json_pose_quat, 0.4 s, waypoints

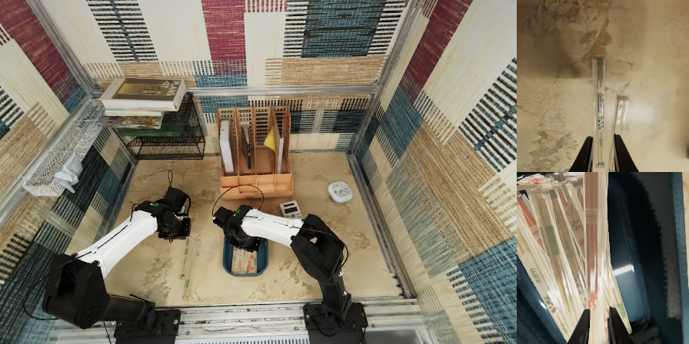R 231 -29 60, 12 -10 -99, -32 -95 5, 19. L 270 222 97, 19 -1 -98, 1 -100 1, 18. Camera -112 -59 915, 63 -1 -77, -3 -100 -1
{"right": {"position": [0.231, -0.029, 0.060], "rotation": [0.038, 0.984, -0.159, 0.065], "gripper": 0.019}, "left": {"position": [0.270, 0.222, 0.097], "rotation": [0.004, 0.995, 0.003, 0.095], "gripper": 0.018}}

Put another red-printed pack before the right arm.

{"right": {"position": [0.235, -0.022, 0.047], "rotation": [0.019, 0.983, -0.166, 0.081]}, "left": {"position": [0.256, 0.203, 0.124], "rotation": [-0.001, 0.997, 0.002, 0.074]}}
